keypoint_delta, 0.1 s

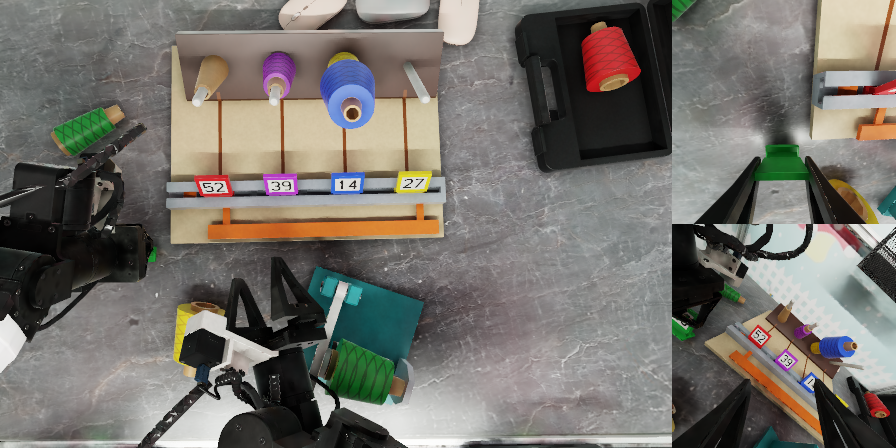R -68 577 -7, -26 25 93, 73 -58 36, 64. L -252 663 36, 6 98 18, 100 -6 0, 43. Camera 719, 3 99 10, 100 -3 0

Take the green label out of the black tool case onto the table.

R500500500497503498503498501 L498508503446503503533497502
